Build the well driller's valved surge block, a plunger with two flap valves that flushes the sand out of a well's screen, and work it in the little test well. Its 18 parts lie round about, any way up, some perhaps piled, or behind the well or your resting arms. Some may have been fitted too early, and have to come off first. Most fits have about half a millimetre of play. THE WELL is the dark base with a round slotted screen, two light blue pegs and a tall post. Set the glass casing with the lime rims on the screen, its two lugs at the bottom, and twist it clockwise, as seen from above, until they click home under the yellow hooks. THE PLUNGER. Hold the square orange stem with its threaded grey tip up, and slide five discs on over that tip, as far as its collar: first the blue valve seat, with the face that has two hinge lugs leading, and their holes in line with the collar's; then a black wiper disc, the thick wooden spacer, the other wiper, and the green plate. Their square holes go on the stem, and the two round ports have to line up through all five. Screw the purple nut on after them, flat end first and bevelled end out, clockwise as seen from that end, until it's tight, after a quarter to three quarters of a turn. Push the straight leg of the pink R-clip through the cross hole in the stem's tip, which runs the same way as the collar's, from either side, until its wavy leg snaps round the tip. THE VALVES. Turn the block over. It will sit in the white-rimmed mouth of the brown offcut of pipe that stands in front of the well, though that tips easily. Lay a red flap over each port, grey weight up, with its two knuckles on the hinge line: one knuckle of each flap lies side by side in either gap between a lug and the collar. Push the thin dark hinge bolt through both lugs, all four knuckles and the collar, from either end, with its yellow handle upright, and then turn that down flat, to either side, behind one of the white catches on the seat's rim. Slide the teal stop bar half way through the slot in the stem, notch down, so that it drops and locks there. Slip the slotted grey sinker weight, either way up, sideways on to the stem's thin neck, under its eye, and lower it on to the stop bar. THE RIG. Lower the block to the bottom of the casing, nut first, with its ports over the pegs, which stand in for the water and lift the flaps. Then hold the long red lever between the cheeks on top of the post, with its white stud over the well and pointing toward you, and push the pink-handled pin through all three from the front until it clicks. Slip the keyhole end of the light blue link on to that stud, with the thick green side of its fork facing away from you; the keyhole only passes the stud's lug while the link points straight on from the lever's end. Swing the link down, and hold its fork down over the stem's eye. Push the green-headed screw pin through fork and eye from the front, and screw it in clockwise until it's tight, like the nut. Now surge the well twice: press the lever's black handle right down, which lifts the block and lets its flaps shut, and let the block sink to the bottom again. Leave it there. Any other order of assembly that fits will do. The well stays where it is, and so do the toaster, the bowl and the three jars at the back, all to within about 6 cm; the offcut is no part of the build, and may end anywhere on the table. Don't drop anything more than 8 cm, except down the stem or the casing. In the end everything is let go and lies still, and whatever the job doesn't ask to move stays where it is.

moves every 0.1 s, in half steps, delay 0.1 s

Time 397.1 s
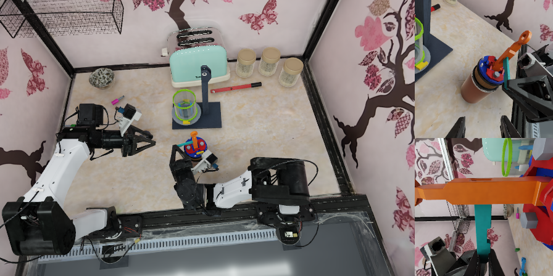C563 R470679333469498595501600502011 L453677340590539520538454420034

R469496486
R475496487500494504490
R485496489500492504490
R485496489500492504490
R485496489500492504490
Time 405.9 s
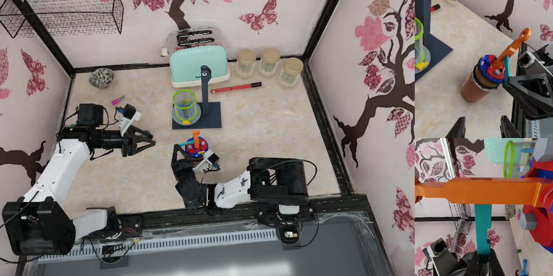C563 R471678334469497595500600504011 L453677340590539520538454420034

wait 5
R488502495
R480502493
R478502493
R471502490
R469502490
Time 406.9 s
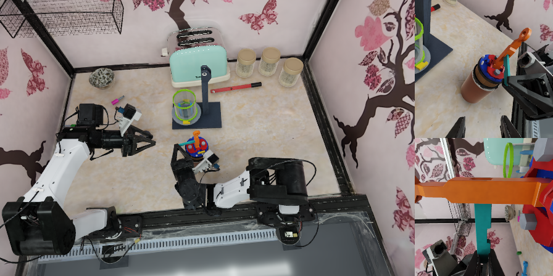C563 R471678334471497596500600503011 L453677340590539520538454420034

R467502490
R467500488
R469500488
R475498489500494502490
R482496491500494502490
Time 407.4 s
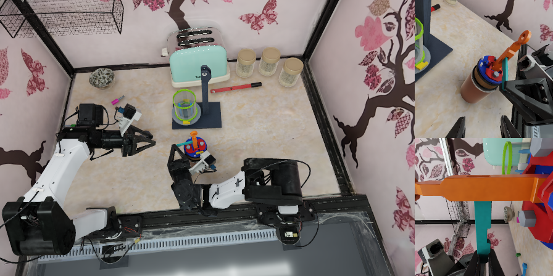C563 R469679334473497596501600503011 L453677340590539520538454420034

R482494491500492502490
R482494491500492502490
R482494491500492502490
R482494491500492502490
R482494491500492502490
R482494491500492502490
R484494491500494502490
R486494491500494502490
R488494493
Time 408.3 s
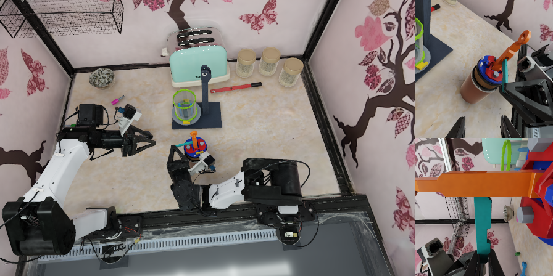C563 R468679333472498596501600503011 L453677340590539520538454420034

R490492497
R494494500
R498496500
hold
hold
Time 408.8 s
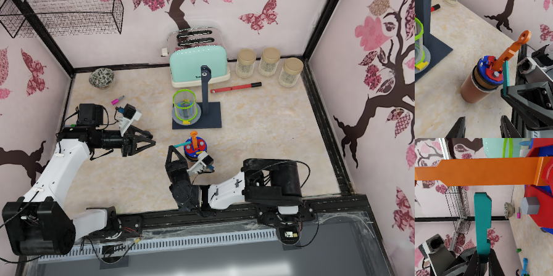C563 R467679333470497595500600503011 L453677340590539520538454420034

hold
R506500502502502500490
R510500505502504498490
R510502505
R510504505
R510506505
R510506505
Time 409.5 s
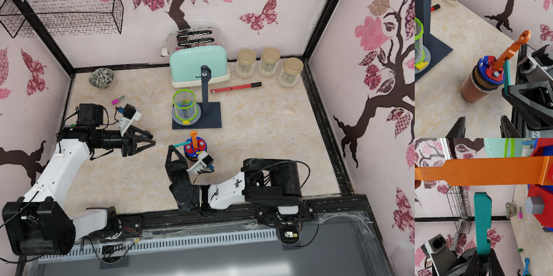C563 R467678333470497595499600503011 L453677340590539520538454420034

R510506505
R510506505
R508508502
R508508502
R506506502
R504504502
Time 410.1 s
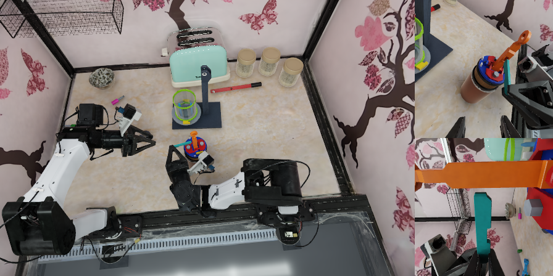C563 R468678333470497595500600503011 L453677340590539520538454420034

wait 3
R494502500
R488502499
R484502499
R490502499
R498496502
R504494504
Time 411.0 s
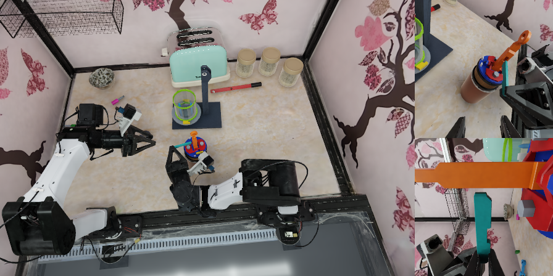C563 R467679333471497596501600504011 L453677340590539520538454420035

R502494502
R502494500
R500494500
R500492500
R500492500
R500492500
R500492500
R500494500
R500494500
R500494500
R500494502
R500494502
R502494502
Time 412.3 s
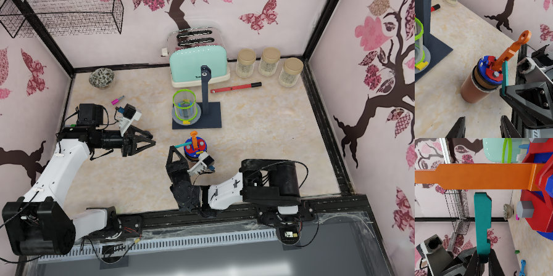C563 R468679333471497596501600504011 L453677340590539520538454420035

R502496500
R500498500
R500502502
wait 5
R502502500
R504502500
R508502502
R510500503
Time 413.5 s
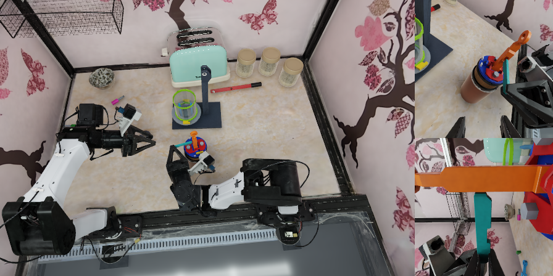C563 R468679333471497596501600504011 L453677340590539520538454420035

R512498505
R512494503
R518496505
R520496505
R516498505
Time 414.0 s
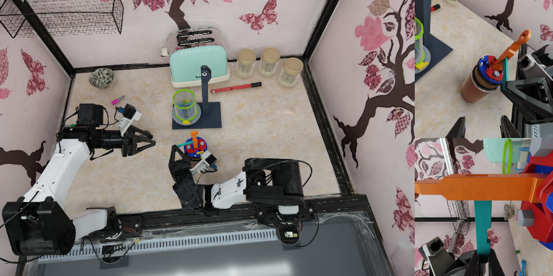C563 R470679334470497595501600504011 L453677340590539520538454420035

R512498505
R506500504
R506500502
R506500502
R506500502
R506500502
R504500502
hold
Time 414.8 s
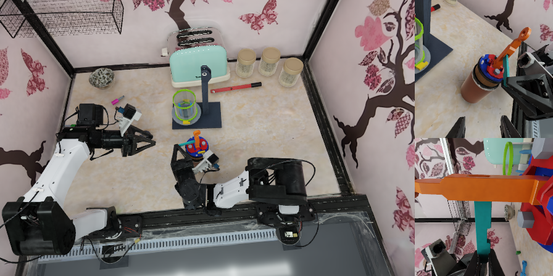C563 R471679334470497595500600504011 L453677340590539520538454420035

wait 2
R490502497
R480504493
R478502493
R473504490
R471508490
R469506490
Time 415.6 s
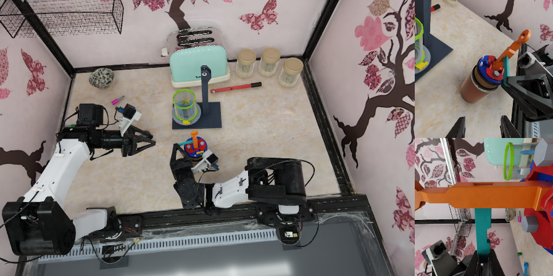C563 R471678334472497596500600503011 L453677340590539520538454420035

R465504488
R467506486
R473506486500494498490
R481506489500492498490
R483506489500492498490
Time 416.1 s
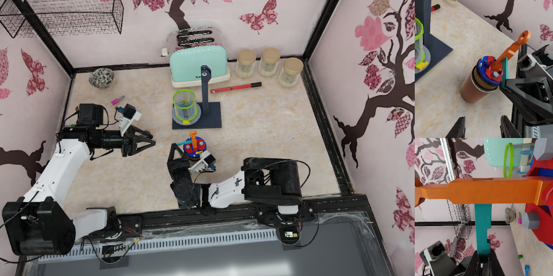C563 R469678335474497596500600503011 L453677340590539520538454420035

R483506489500492498490
R483506489500492498490
R483506489500492498490
R483506489500492498490
R484506491500494498490
R486506493
R490504495
R492504498
R496500500
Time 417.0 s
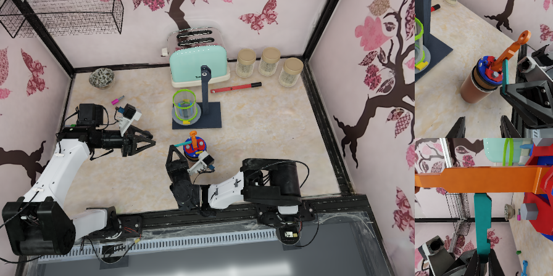C563 R467679333471497596500600503011 L453677340590539520538454420035

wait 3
R504500502
R506500502
R506500502
R506500502
R506500502
R506500502
R506500502
R506500502
R506500500
R504500500
hold
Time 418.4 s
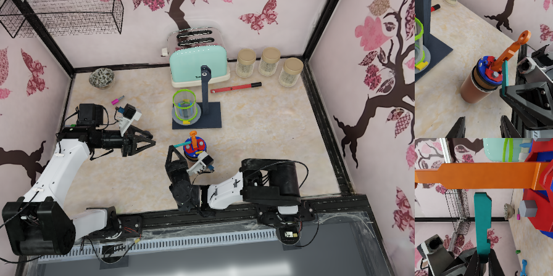C563 R467679333471497596501600503011 L453677340590539520538454420035

R502496500
R502496500
R502496500
R502494500
R500494500
R500494500
R494494500
R488494499500504502490
R488494499
R488496501
R492502504500506500490
R498506504
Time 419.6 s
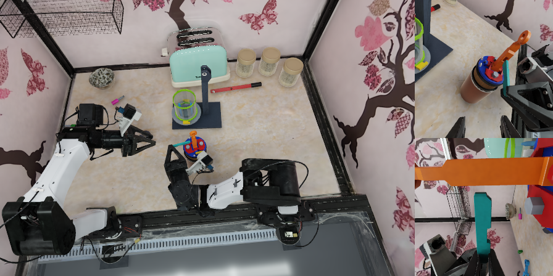C563 R467678333471497596499600503011 L453677340590539520538454420035

R504506506
R502508504
R502508502
R500508500
R500508502
R500508502
R500508502
R500508500
R498508500
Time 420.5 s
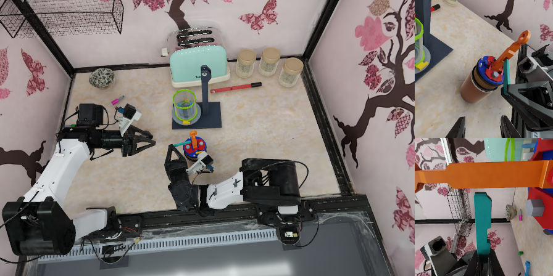C563 R467678333473496596499600503011 L453677340590539520538454420035

R498508500
R498508502
R498504502
hold
hold
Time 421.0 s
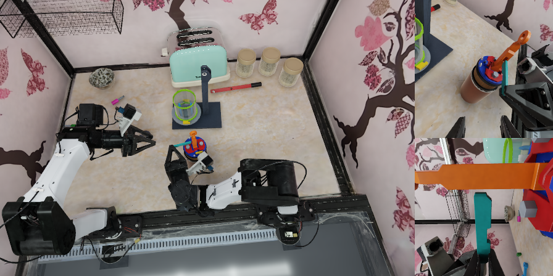C563 R467679333473497596500600503011 L453677340590539520538454420035

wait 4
R492498498
R488498497
R496498500
R506500502
R512502503
R510502501
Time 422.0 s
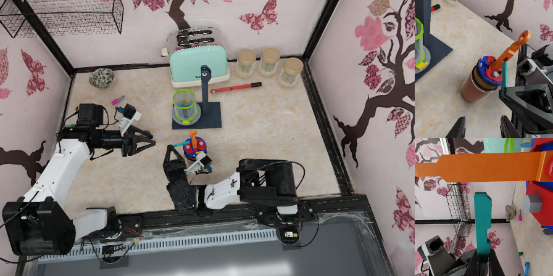C563 R466678334473497596499600503011 L453677340590539520538454420035

R510502501
R510502501
R510502501
R512502501
R510500501
R506496502
R504490502
R502490502
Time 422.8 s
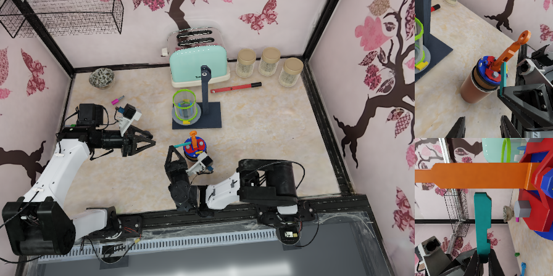C563 R467680334473497596501600503011 L453677340590539520538454420035

R502490502
R502496500
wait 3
R504500500
R508500502
R510498503
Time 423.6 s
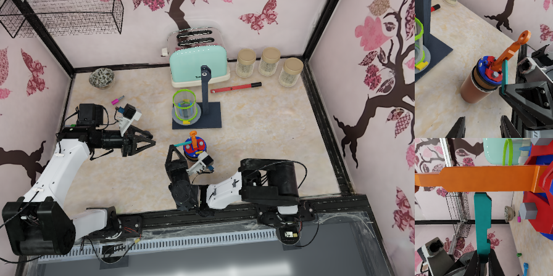C563 R468679334473497596500600503011 L453677340590539520538454420035

R512496505
R514496505
R516498505
R516500505
R510500505
